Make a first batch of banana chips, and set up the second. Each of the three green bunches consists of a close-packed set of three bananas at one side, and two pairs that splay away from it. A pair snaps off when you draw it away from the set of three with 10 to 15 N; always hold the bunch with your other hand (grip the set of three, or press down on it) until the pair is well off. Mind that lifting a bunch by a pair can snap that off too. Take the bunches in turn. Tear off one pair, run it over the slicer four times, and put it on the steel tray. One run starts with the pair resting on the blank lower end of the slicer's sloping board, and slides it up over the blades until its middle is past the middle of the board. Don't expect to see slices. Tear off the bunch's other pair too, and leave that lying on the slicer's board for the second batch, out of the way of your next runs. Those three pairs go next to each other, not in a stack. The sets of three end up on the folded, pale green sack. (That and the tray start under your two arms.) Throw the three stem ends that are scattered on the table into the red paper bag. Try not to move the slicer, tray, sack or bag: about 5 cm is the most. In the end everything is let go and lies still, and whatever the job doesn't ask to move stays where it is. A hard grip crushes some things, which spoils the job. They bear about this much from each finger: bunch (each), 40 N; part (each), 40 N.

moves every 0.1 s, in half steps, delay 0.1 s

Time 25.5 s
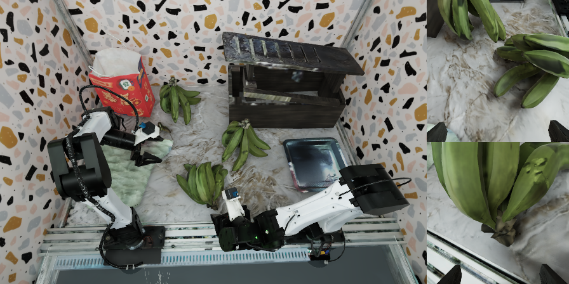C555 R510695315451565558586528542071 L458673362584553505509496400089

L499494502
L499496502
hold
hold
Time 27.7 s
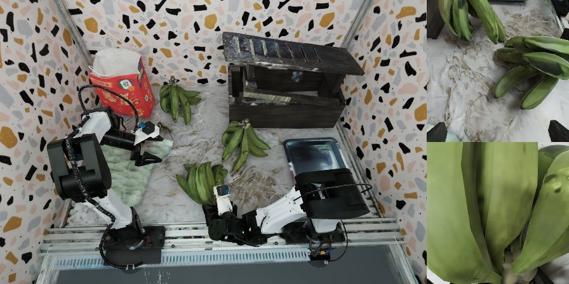C555 R500703325448553567586533540051 L458672362584553506509497400089

R504510501
R504510501
R506508499
R503504500500498500493
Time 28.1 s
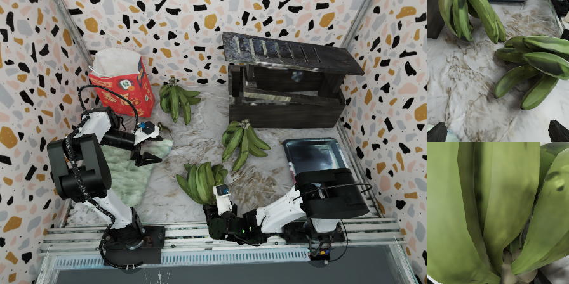C555 R501704325448554566585532541051 L458672362584553506509497400089

R502502501500500500493
R500500500500500500487
R499498502500500500487
R496498499500500503487
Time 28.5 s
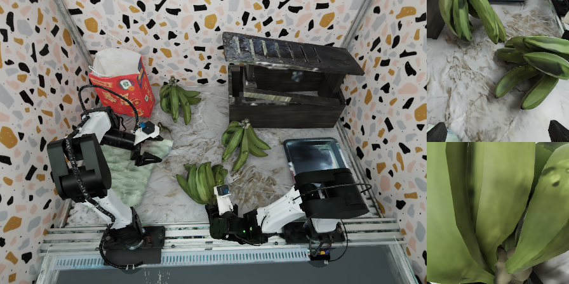C555 R502705325449555566586530542035 L458672362584553506509497400089

R492494497499500504487
R494494498497502508487
R494494498496504509487
R494494498494506511487
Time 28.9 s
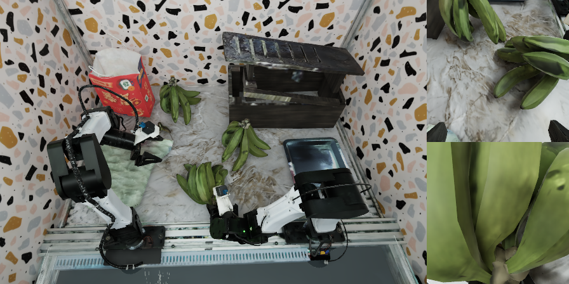C555 R502706325449556566586527544029 L458672362584553506509497400089

R494492498494506511487
R494492498494506511493
R493494500494506511493
R494494501494506511493
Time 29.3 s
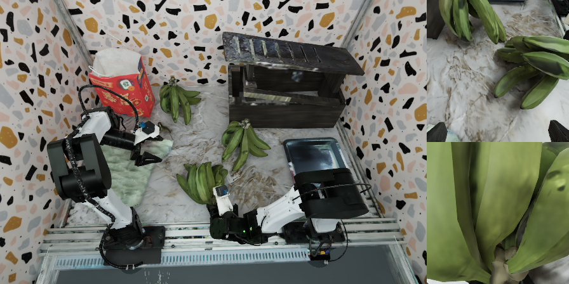C555 R502705325449555566586527544028 L458672362584553506509497400089

R496494499496506509490
R496496499497504508490
R497498498496502505490
hold
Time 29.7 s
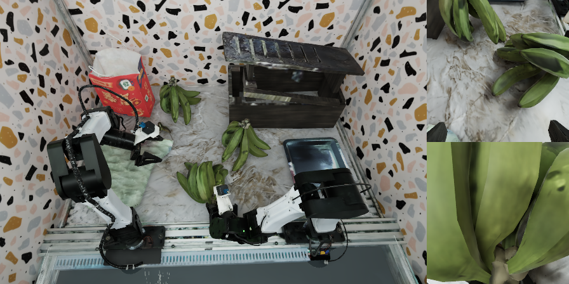C555 R501704326448554567586531541028 L458672362584553506509497400089

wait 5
R501504498
R501504498
hold
R490480503498502506490
R480458507496504515490
R473448502488500513490
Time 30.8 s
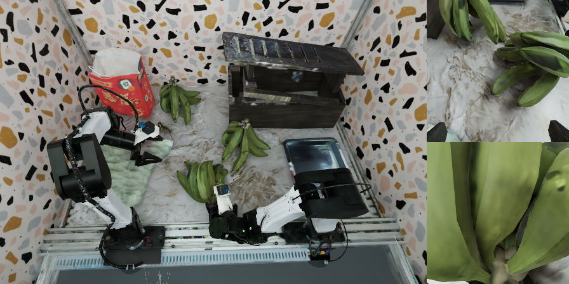C555 R501704326449554567586532540028 L458672362584553506509497400089

R470438497480494513490
R473436489470488503490
R476438482464482495490
R477434477459480491490
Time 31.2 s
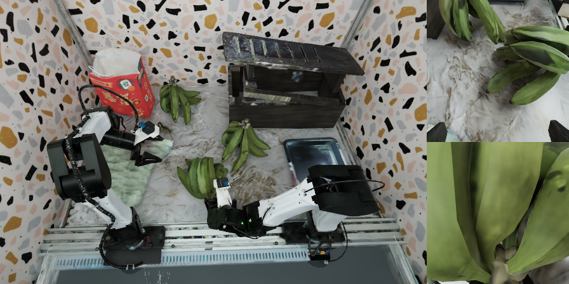C555 R500698328449563559586539532028 L458672362584553506509497400089

R478430473457478490490
R476424472453478492490
R480424470452478491487
R486424469452478491487
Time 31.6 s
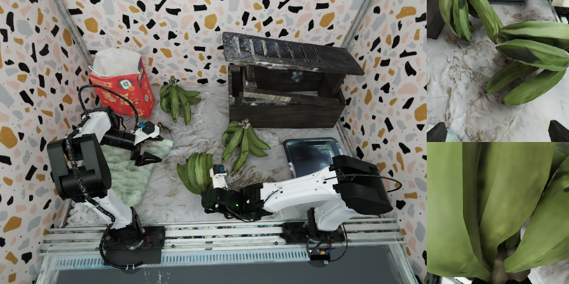C555 R497690328451576542587544522024 L458672362584553506509497400089

R488424466450476493487
R489424464449476494488
R487422465448476496493
R484422465450476497493
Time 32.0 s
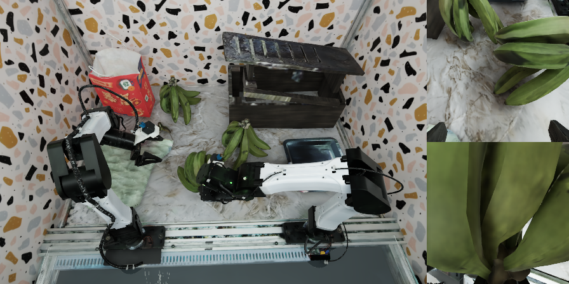C555 R495681327453586519588547504022 L458672362584553506509497400089

R484426465451470498493
R484424458452464501490
R484426458452462504490
R487434468455466503490
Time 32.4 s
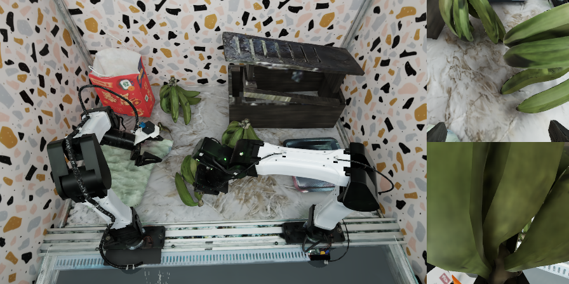C555 R490670322451587490587548488022 L458672362584553506509497400089

R492430487460472507490
R490424477455470513490
R487418468453468519490
R481412458449464527490
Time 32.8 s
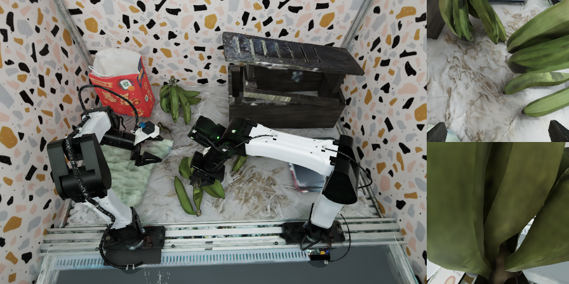C555 R488664328451583473586542470022 L458672362584553506509497400089

R479410451446462534490
R483420457443466535490
R483422477450472540490
R485424504455480543490
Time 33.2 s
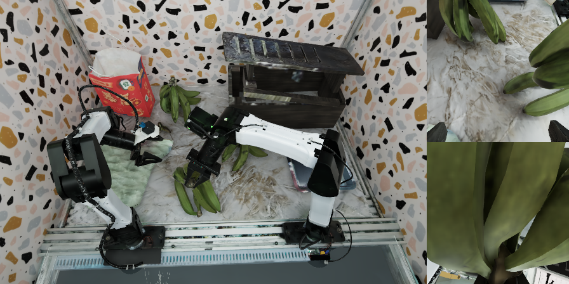C555 R485659323450568446586531459022 L458672362584553506509497400089

R485428514457484547490
R488436519458488549490
R493442520457490550490
R496456525463492549490
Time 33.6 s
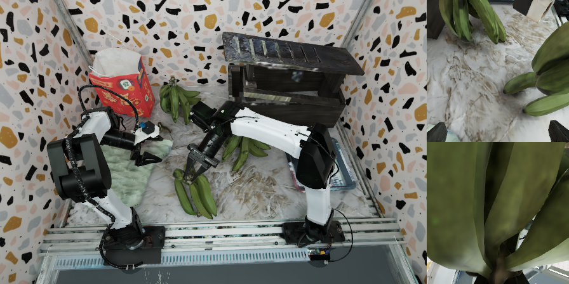C555 R484659329443551436581522446022 L458672362584553506509497400089

R501472528465494546490
R505488526469496541490
R508494526473498539490
R508486519477496537490
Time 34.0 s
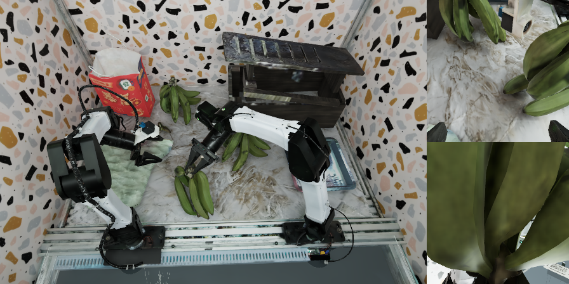C555 R484663336436537433576515436022 L458672362584553506509497400089

R508494516482496534490
R506498509487494530490
R506504505492494527490
R507524500502492517490
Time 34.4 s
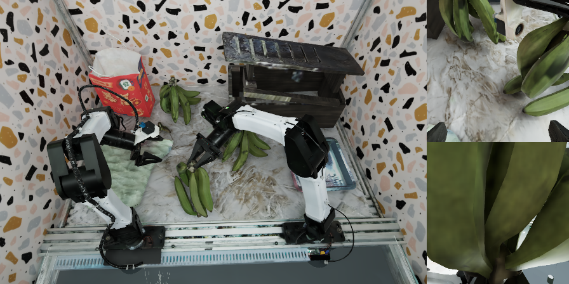C555 R485662341432527432572510432022 L458672362584553506509497400089

R510546497511492508490
R509554494514492505490
R511564496514490501490
R510562493514490501490
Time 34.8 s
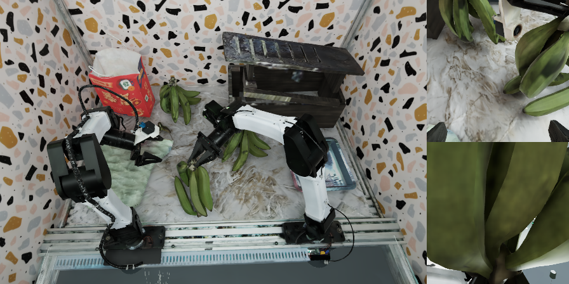C555 R485662342431525432572509431022 L458672362584553506509497400089

R510562493517490501490
R510562493517490501490
R510562493517490501490
R510562493517490501490
R510562493517490501490
R510560493516490502490
R512558491516490502490
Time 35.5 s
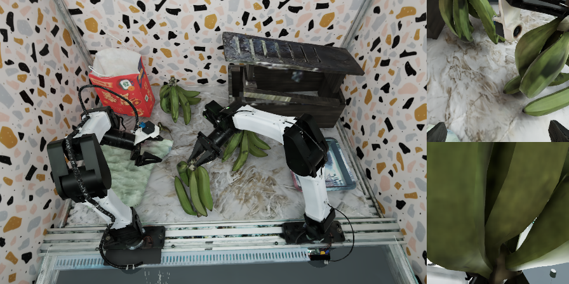C555 R485662342431524432572509431022 L458672362584553506509497400089

R512558491517490501490
R512560491517490501490
R510558493517490501490
R510560493517490501490
R510558493517490501490
R510558493517490501490
R510558493517490501490
R510558493517490501490
R500500500500500500490
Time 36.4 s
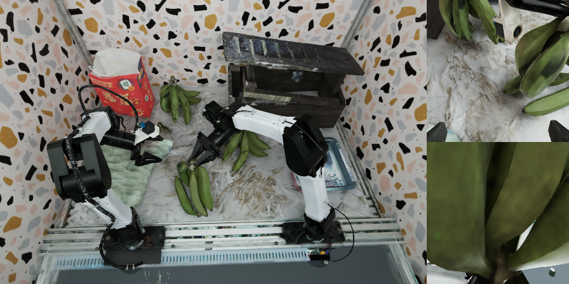C555 R485662342431524432572510431022 L458672362584553506509497400089

hold
R501504498
R506504495505496504490
R508504493506496505490
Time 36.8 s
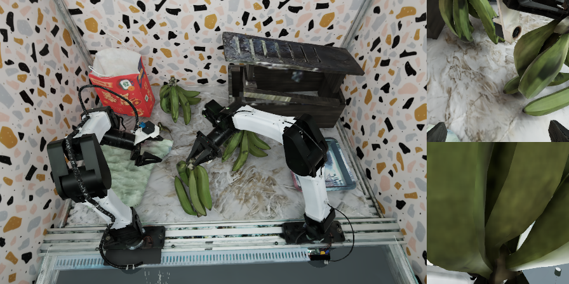C555 R484662343430524433570506429022 L458672362584553506509497400089

R509504492508494506490
R509504492508494506490
R511472486501492518490
R509440482494490528490
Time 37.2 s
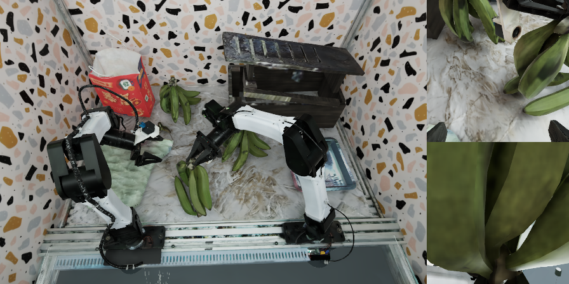C555 R485662342430524432571507430022 L458672362584553506509497400089

R522418471496490535490
R532396461499492542490
R550398457505494546490
R565402454511496548490
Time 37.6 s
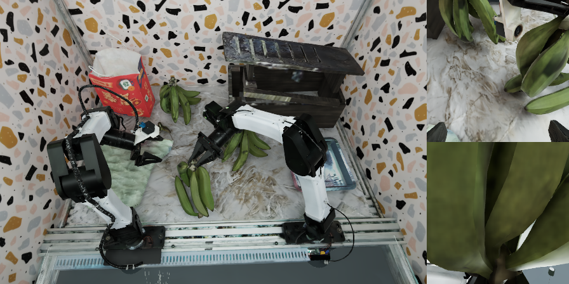C555 R487662340431524431572513432022 L458672362584553506509497400089

R575410457514500548490
R578418466518502552490
R576422480525504557490
R572430487526506555490
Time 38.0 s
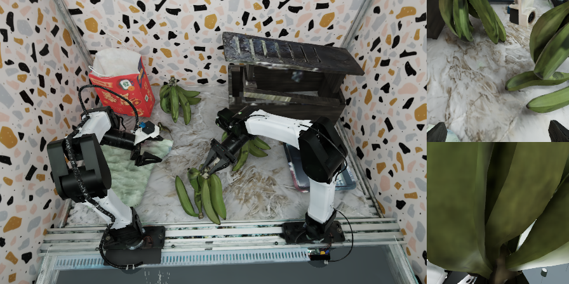C555 R499661334430523432571517432022 L458672362584553506509497400089

R563446490527506553490 L518506499498506496500
R554452491527506553490 L538512496498512493500
R540456497527506553490 L571524489491524488500
R528460503527506551490 L596536485486530482500
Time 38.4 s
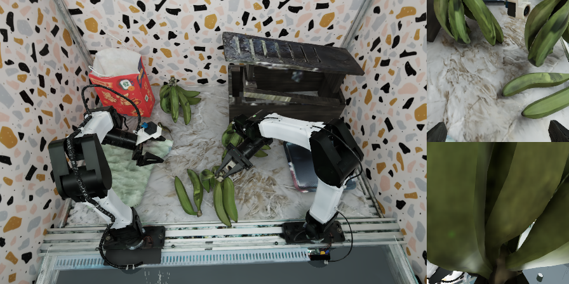C555 R510666333427523436568524431022 L463673362585553500502497400089

R522470507525506544490 L617546478479536479500
R517476511524506538490 L626548473475538476500
R512482511524504531490 L622546472475538476500
R504486511526502522490 L614542479479536479500
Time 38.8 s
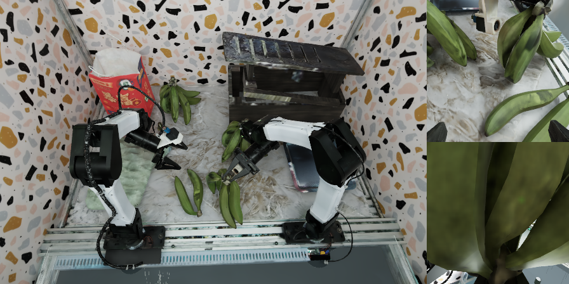C555 R514671333426525438567526430022 L482681356585545472477485404089

R500486510525500519490 L590530491483526482500
R501494508524500515490 L572522494489520484500
R500492510524500515490 L542512497492510487500
R500492510524498515490 L521504499494504491500
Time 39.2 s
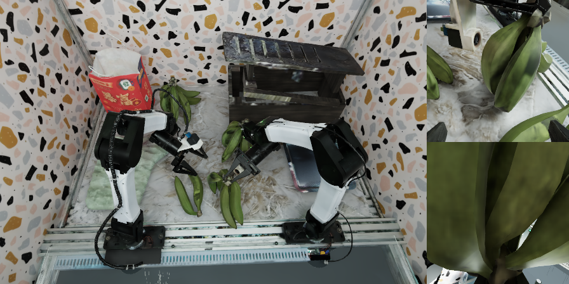C555 R514672333425525439566526430022 L494686354582539457462481410089

R500492510524498515490 L508500499495498494500
R501492508524498515490 L506498499495498494500
R501492508524498515490 L504498501495498494500
R501492508524498515490 L504498501494498495500
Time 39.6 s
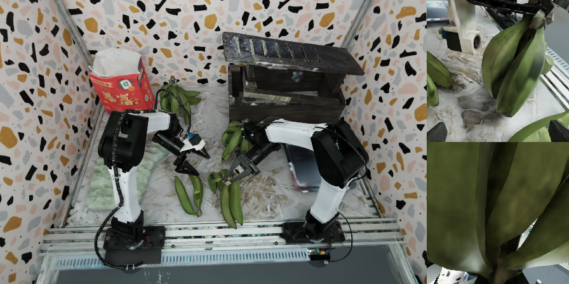C555 R514672333425525439566527430022 L496686354582538457461482410089

R500492510524498515490 L503500500494498495500
R500492510522498514490 L502502497494498498500
R499492512519498515490
R497492510515498514490
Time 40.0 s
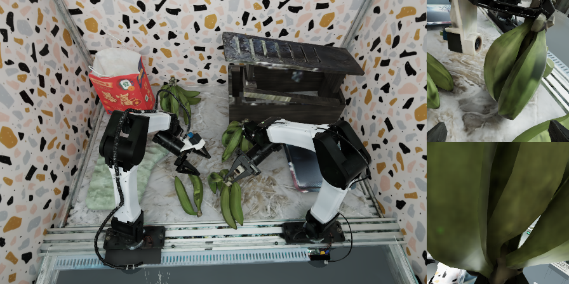C555 R515672333425527440566530431022 L496686354583535457461481410089

R497492508509500512490
R494492508507500510490 L498502496
R494492508506500509490 L498502496
R494492508506500509490 L498502496
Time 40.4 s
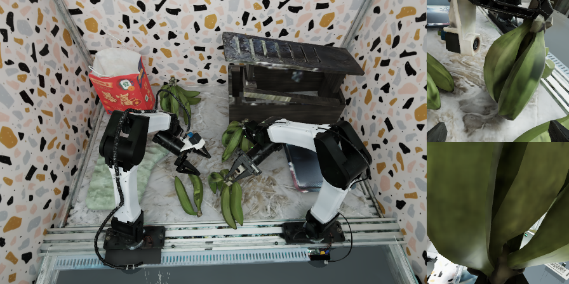C555 R515672333425527440566533432021 L496686354583535457461481410089

R494492508506500509490 L514512495505500496500
R494492508504500508490 L532522494512500491500
R494492508504500508490 L544528488517500488500
R492492507502500507490 L554526486521502486500
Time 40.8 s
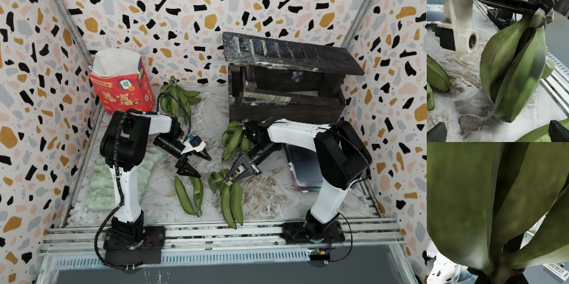C555 R515672333425527440566535433021 L499690351583534456461480410089

R494492505 L552516487521500486500
R494494505 L549506492522500484500
R494494505 L546498499521498486500
R496494499 L542496504518498489500
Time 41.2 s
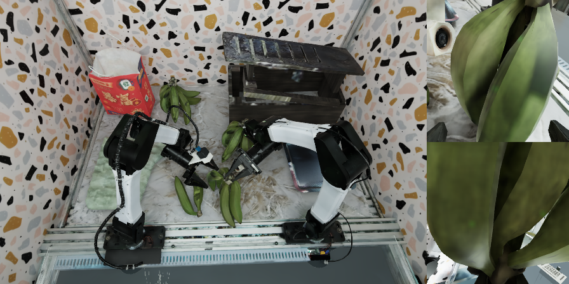C555 R515671335424528442564542436021 L505695345583532455458484411089

R499496492488502496490 L538494506516498489500
R504496485483502492490 L538492503514498491500
R504496485483502492490 L536490505513498492500
R504496485485500494490 L536488505513498492500
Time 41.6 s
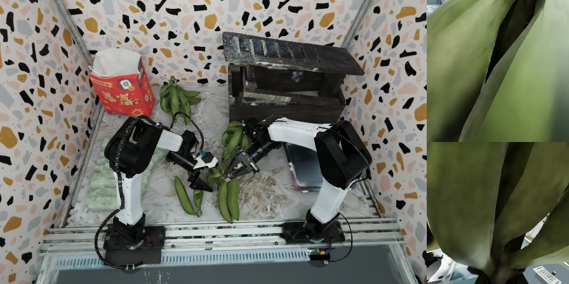C555 R514671336423528442564544436021 L509698343584532456458485410089

R505496484485500494490 L536488505512498491500
R504496485485500494490 L536488505512498491500
R504496488486502495490 L534490498513500492500
R503496492493500500490 L532490497513502492500
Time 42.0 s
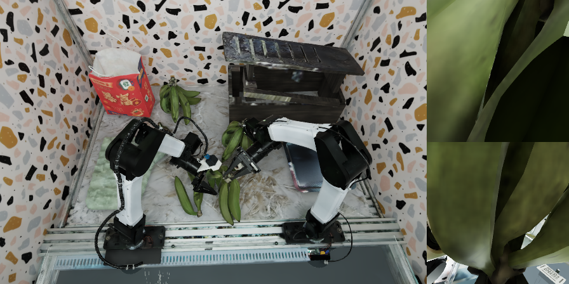C555 R515671335424528441565537434021 L512700340584532455459483411089

R500498497 L526484502514502491494
R497496500 L523480510516500492494
R496496502504500505490 L519480512516500492491
R495496504505500506490 L516480509516502492494
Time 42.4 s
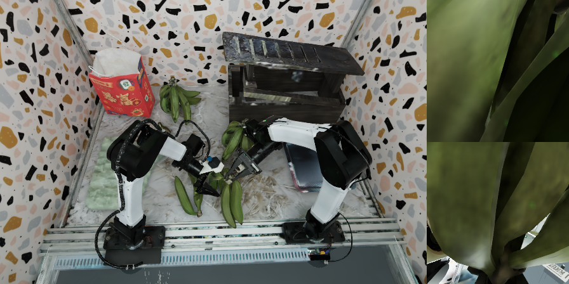C555 R515671334424527441565535433021 L514700340584531456459483410081

R495498504504500505490 L514480508516502492500
R496498505504500505490 L515480506515502494500
R496498505504500505490 L514480505515502494500
R498500503 L512482504512502494500
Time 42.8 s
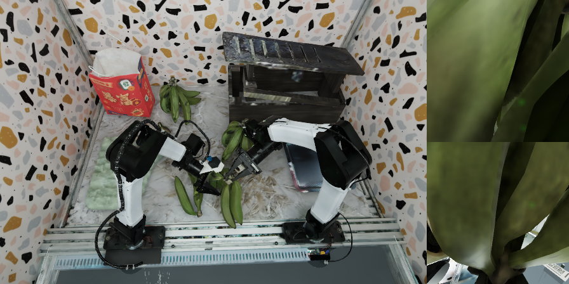C555 R515671334424526440565535433021 L514700340584532457459486410078

R496500505 L512486501508504493494
R496500505 L508490499504504495494
R498502506 L507492498500504497493
R496502505 L507492498
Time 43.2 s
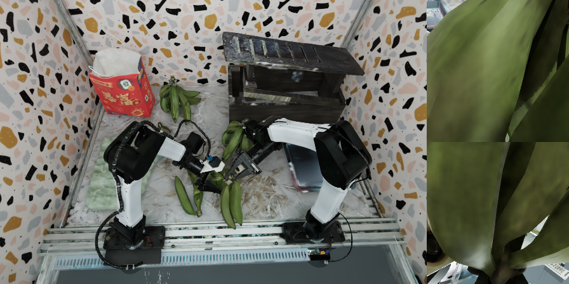C555 R515671333424526440565535433021 L515699341585533458459489409072

R496502505 L506492499
R497502508 L507492500
R498502509 L507492500
R498502509 L507492500
R498502509 L507492500504502495494
R498502509 L506492502504502495494
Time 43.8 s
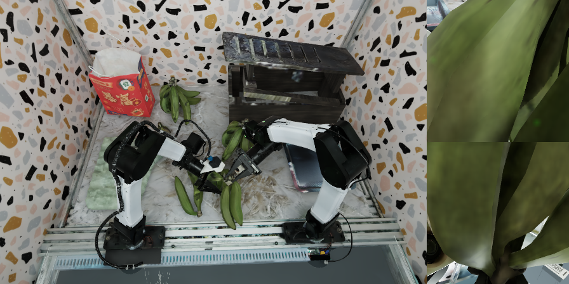C555 R515671333425526439566535433021 L515699340584533457459487410070

R498502509 L508492503504502495488
R497502510 L506492505508502493488
R498502513 L508492506509502492488
R496502515 L510490507510504490488
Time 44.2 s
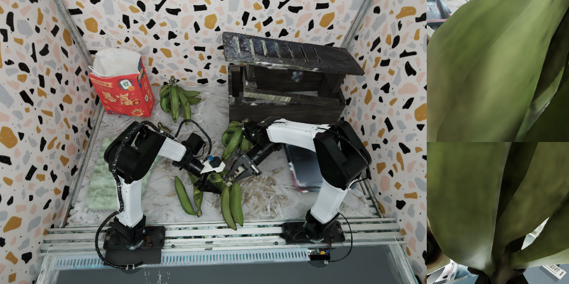C555 R515671332425526439566537435021 L514699340584533456460483410064

R496502515 L510490507512504491494
R496500515 L508490509512504491494
R496500515 L510490507512504491494
R496500515 L510490507512504491504
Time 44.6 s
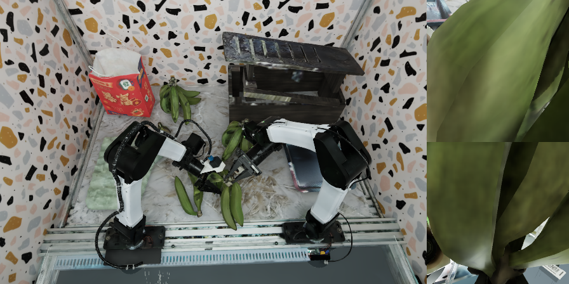C555 R515671332425526439566537435021 L514699340584533457460484410064

R496500515 L508490509510502490500
R496500515 L508490509512502491500
R496500515 L510490507512504491500
R496500515 L510490507510504490500
R496502515 L508490509512502491500
R496500515 L508490509512502491500
R496500515 L510490507510504490500
R496500515 L510490507510504490500
R496500515 L510490507510502490500
R496500515 L510490507510502490500
R496502515 L510490507510502490500
R496500515500506500530 L510490507510504490500
R496500515500506500530 L508490506509504492500
R502502511500504497519 L507490508508502493500
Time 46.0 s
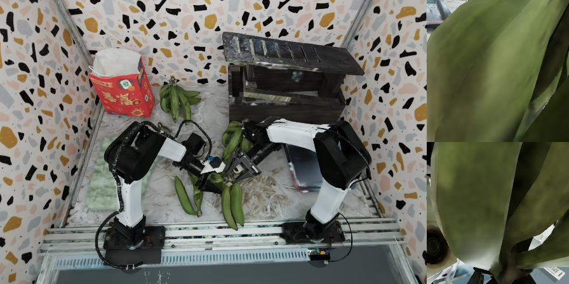C555 R514670333424524440565540435041 L515699340584533456459486410064

R508508503499502492500 L503490510505500494500
R506508502499502492500 L503490510505500494500
R506510499500500490500 L501490508504500495504
R514496491504494495500 L500492507
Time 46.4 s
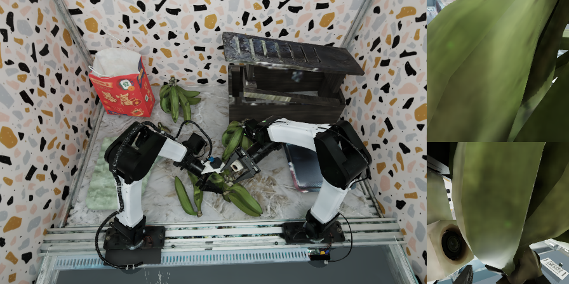C555 R514669334422522441563539432051 L516699340584533457458489410061

R522480484507490500500 L501492506
R529468492507490498500 L499494504500500497504
R533464500502494491500
R530450503516492492500 L496504499
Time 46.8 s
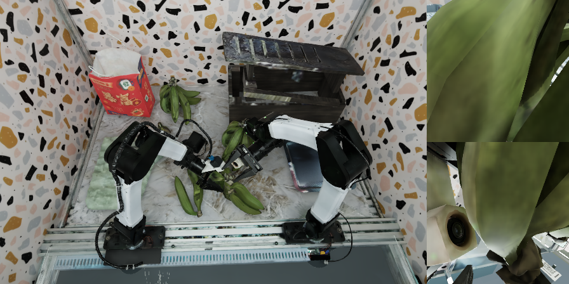C555 R515664335422522441562546436051 L516697341585531457457491410061

R527436501535490494500 L494508498
R514450488550482480500 L485504506496496502500
R505464476558478466500 L477500517496494502500
R501504466559474449500 L468496536493490502500
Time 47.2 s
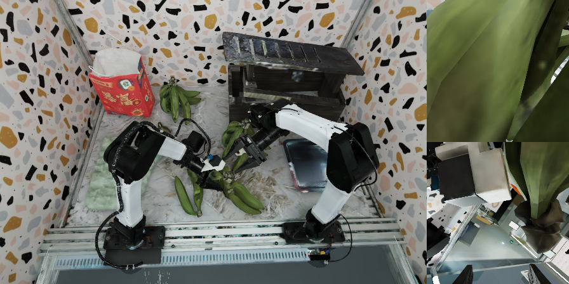C555 R516651337423533445562561450051 L515697341585530457457491410061

R495542464557472438500 L462492554494486501500
R497558475559476432500 L463490565495486496500
R499558484564478433500 L463496565492486497500
R498558493568480434500 L466500562490486497500
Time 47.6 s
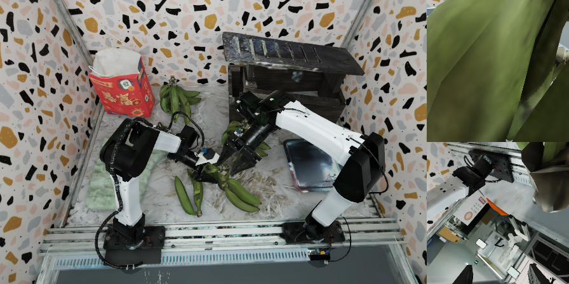C555 R510649330439560448577560478051 L510695352588532465465495407061

R497562500570484435500 L469502557487488498500
R496572509571488433500 L472500559485488496500
R494576518574492433500 L476500562485486496500
R489578527578494436500 L475500559486486495500
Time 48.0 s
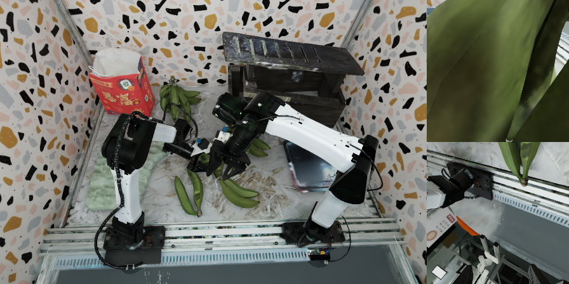C555 R504650325454580461587550502051 L506695361590532470470496405061

R485576534583496440500 L479500554486488495500
R479578541587498445500 L483510529483492499500
R473576549590500451500 L485520504481494505500
R461576558595502461500 L486526482477496507500
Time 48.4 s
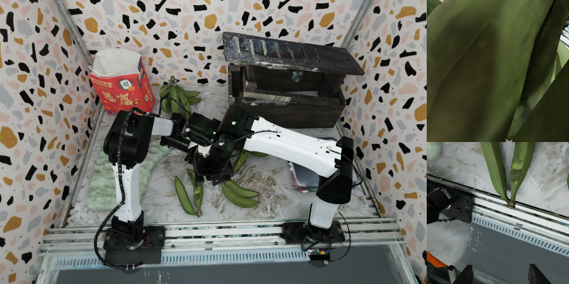C555 R495659322475596489594527523051 L503695370591532475474496403061

R448574566599504472500 L487530475476496509500
R440572570600504483500 L487528478477496507500
R433570572603504490500 L489524482478496506500
R436576572604506496500 L491516488482496504500
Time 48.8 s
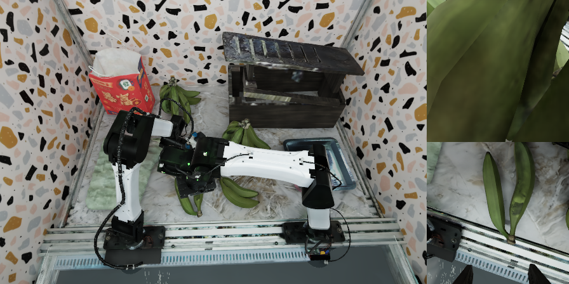C555 R484669324479595523594513532051 L502697368590534474475493404061

R437580570603508500500 L493516490482496504500
R446580564597506501500 L493516490482496504500
R451574561592504502500 L492514491483496502500
R473562552578504496500 L493512492486498502500
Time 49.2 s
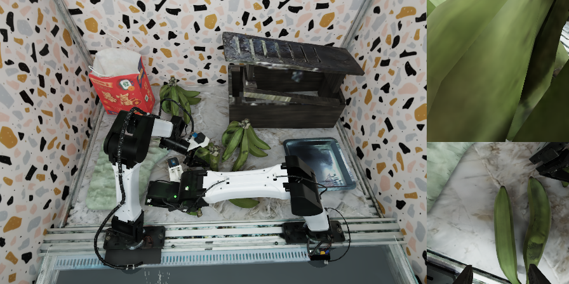C555 R474684328477582552593504536051 L502698367590534473475489404061

R492556544566502490500 L495506496492498501500
R505530536551502489500
R513512532542504487500 L502494501
R517502528537504488500 L502494501
